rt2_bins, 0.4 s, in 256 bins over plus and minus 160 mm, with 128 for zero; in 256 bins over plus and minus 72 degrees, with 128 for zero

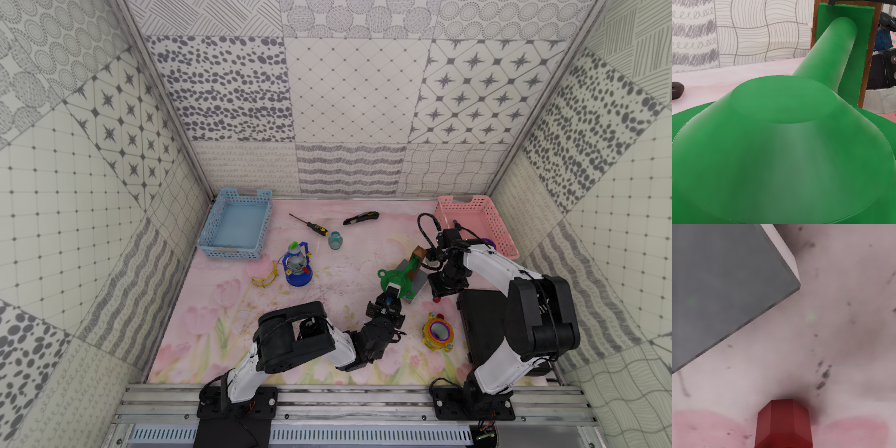R 292 -276 50, 0 -1 -100, 25 -97 1, 35. L 263 -113 116, 91 -41 -8, -41 -91 2, 23. Camera -112 59 886, 63 0 -77, 1 -100 1

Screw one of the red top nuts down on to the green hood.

0 123 127 108 128 130 130 164 126 129 127 129 127 103 210
